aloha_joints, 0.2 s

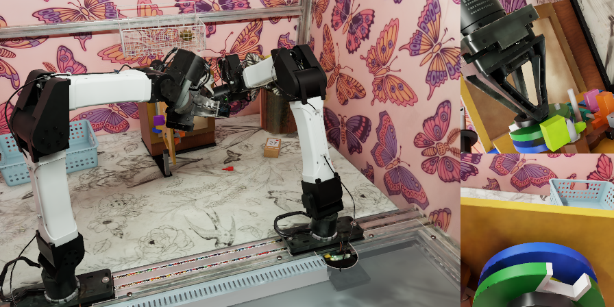R joints 12 114 84 -12 -72 -47, 418 -53 218, 3 98 -20, 99 -1 10, 36. L joints -61 94 82 -28 -35 75, 307 -44 265, 80 -27 -53, -44 33 -83, 82. Camera -685 148 715, 82 -26 -51, -30 -95 0
[-1.059, 1.642, 1.436, -0.493, -0.605, 1.310, 0.88, 0.209, 1.990, 1.462, -0.217, -1.249, -0.822, 0.39]

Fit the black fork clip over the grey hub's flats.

[-1.059, 1.642, 1.436, -0.493, -0.605, 1.310, 0.87, 0.202, 1.992, 1.438, -0.192, -1.251, -0.850, 0.00]
